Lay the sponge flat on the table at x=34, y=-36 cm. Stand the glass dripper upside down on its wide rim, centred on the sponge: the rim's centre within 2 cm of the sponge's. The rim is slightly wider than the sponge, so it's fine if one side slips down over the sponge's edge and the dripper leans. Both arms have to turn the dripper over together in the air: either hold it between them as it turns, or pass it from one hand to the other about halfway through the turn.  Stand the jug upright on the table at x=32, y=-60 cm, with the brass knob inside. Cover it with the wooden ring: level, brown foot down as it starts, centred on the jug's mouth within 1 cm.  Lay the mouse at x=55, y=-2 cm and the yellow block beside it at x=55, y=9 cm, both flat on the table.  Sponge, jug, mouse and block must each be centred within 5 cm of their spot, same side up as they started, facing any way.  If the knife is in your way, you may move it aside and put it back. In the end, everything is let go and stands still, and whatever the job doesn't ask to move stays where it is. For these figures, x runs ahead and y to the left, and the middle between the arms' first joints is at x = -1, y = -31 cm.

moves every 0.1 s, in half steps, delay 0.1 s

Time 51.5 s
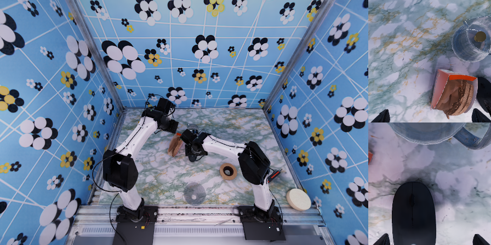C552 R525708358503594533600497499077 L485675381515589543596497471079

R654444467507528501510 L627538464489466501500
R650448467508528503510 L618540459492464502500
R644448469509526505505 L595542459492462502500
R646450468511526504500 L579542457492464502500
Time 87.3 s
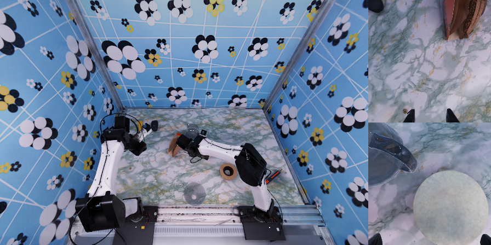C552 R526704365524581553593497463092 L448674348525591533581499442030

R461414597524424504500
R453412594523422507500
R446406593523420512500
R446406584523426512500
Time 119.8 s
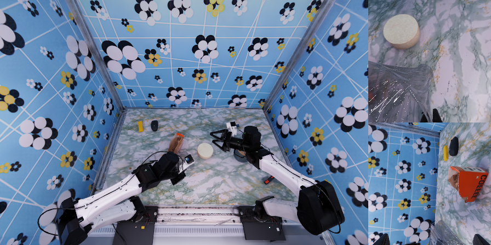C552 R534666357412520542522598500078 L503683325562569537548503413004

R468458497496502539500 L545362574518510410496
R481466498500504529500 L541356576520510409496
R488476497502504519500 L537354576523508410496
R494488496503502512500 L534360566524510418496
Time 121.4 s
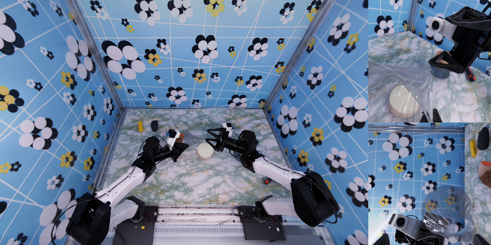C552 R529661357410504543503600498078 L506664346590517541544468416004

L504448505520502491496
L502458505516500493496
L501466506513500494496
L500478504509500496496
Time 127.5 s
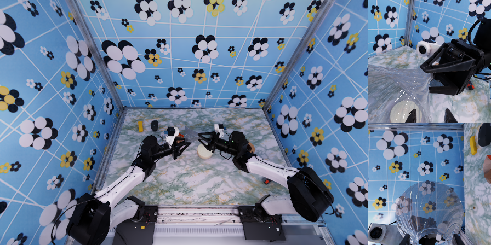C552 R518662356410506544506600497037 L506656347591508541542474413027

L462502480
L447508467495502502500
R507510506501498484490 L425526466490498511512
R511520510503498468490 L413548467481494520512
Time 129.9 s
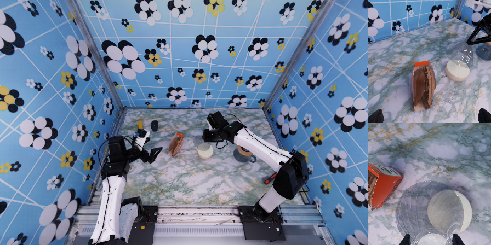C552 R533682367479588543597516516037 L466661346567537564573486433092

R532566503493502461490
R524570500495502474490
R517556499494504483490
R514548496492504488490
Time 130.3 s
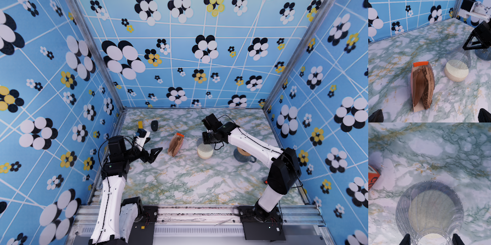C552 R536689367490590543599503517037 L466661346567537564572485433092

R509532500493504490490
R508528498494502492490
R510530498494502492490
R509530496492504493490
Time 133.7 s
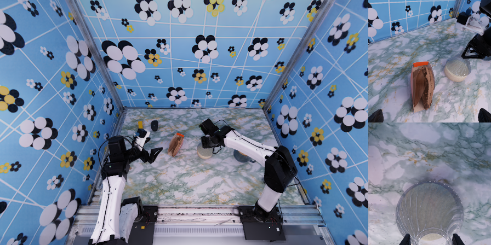C552 R536696366494591540599499516037 L466661346567537564572486432092

R501520502
R501516502
R501512502
R501512502
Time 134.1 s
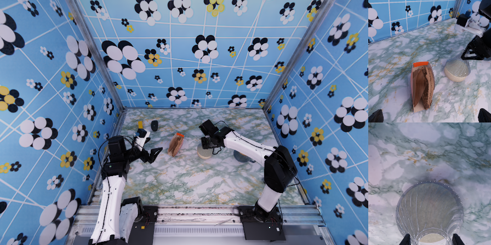C552 R536697366494591541599499516037 L466661346567537564572486432092

R503512501
R502512499
R504512498
R502510499
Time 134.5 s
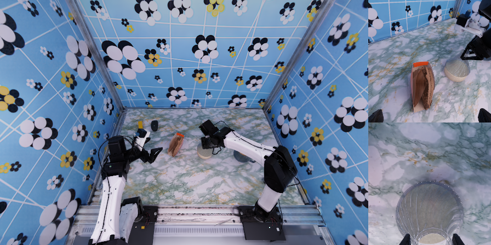C552 R536697366494591541599499516037 L466661346567537564572486432092

R501506502
hold
hold
hold
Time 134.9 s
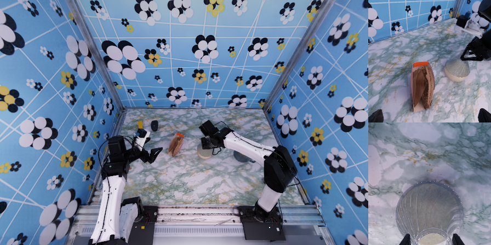C552 R536698366494591541599500516037 L466661346567537564572486432092

R502504499
R502502499500500500531
R502502499500500500531
R502502499500500500523
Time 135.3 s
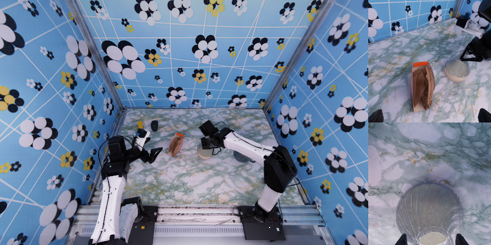C552 R536698366493590542599500516066 L466661346567537564572486432092

R503502497
R507472490
R509440487
R537420470504506500509
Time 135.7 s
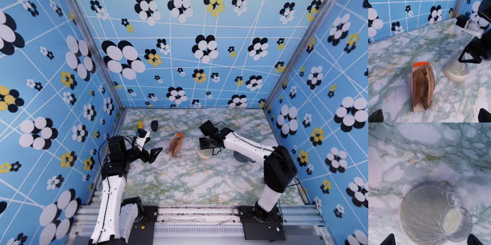C552 R537697365495591541599499516067 L466661346567537564572486432092

R561404456512512503509
R600404435517518503513
R621416423518522501509
R617438429515522500514
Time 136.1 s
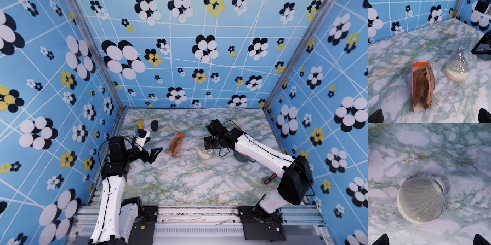C552 R547682357494587550599501510083 L466661346567537564572486432092

R605452441514520498510
R576468459509516496505
R558480469505512496500
R537490481500508496500
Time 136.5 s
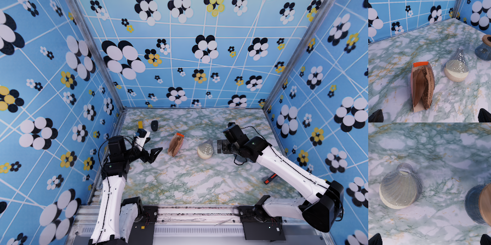C552 R560675350498582557600502502092 L466661346567537564572486432092

R530496484498506496500
R518498487
R515498489
R512498492
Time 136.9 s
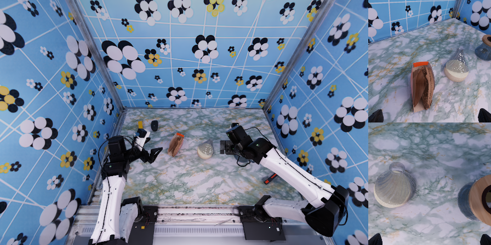C552 R562674349499582557600501500092 L466661346567537564572486432092

R510498493
R510498493
R510498493
R508498494
R507500497
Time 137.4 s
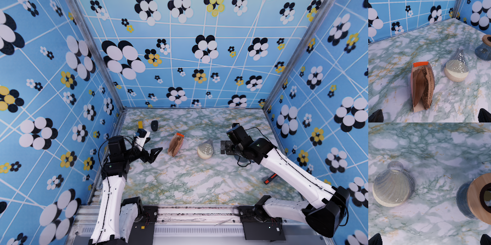C552 R563674349500582557600500499092 L466661346567537564572486432092

R504500498
hold
hold
hold
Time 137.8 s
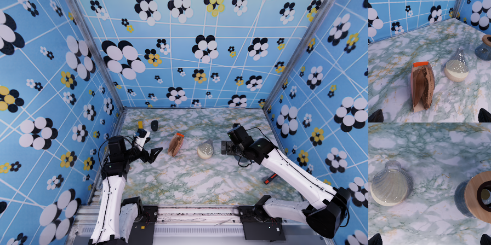C552 R564674348501583556600500499092 L466661346567537564572486432092

hold
hold
hold
hold
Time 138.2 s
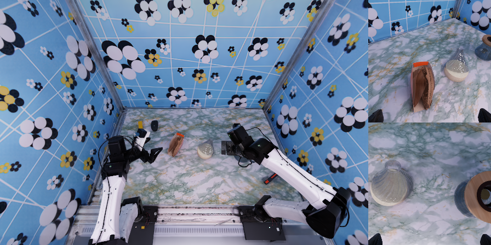C552 R564674348501583556600500499092 L466661346567537564572486432092

hold
hold
hold
hold
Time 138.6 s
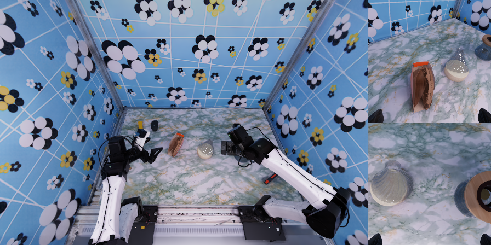C552 R564674348501583556600500499092 L466661346567537564572486432092

hold
hold
hold
hold
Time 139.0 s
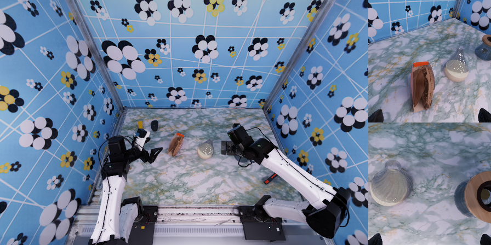C552 R564674348501583556600500499092 L466661346567537564572486432092

done
